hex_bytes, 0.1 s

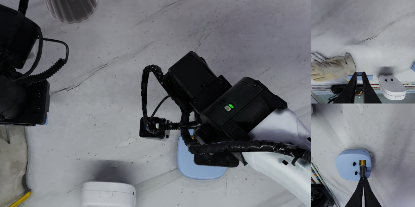R 89 680 71, 0 100 0, 7 0 100, 0. L -208 642 113, 0 100 1, 100 0 -5, 15. Camera 753, 0 98 19, 100 0 0

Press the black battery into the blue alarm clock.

80C7FF7FB800800800FFF800800800800800800FFF
